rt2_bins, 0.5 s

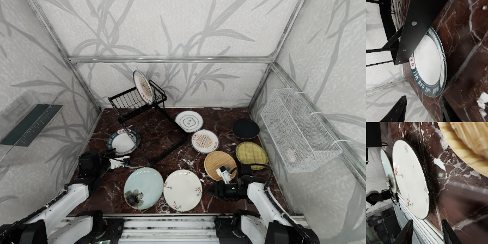R 134 -190 53, 11 78 -62, -10 -61 -79, 38. L 316 306 88, 83 -3 -56, -56 -1 -83, 44. Camera -49 -60 795, 64 0 -77, 0 -100 0

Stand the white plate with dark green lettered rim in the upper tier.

0 128 128 128 128 128 128 155 125 133 124 133 129 123 133
